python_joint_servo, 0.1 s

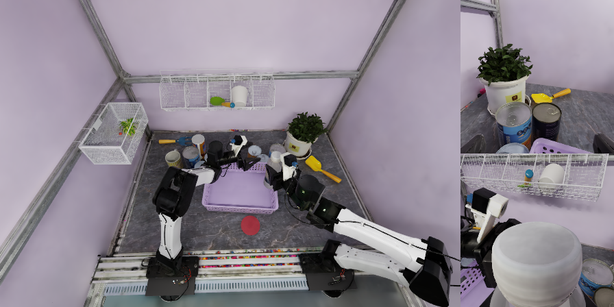R joints 47 57 37 13 24 3, 294 -98 282, 92 37 -11, 38 -93 0, 55. L joints -26 115 66 51 50 -2, 414 -38 215, 24 -97 2, -97 -24 1, 88. Camera -120 78 876, 62 -1 -78, -2 -100 0
right.servo_j([0.814, 0.989, 0.642, 0.225, 0.410, 0.044])
right.gripper.move(0.055)
left.servo_j([-0.449, 2.002, 1.154, 0.884, 0.869, -0.032])
left.gripper.move(0.088)

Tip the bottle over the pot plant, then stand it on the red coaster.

right.servo_j([0.964, 0.953, 0.605, 0.272, 0.631, 0.052])
right.gripper.move(0.014)
left.gripper.move(0.089)
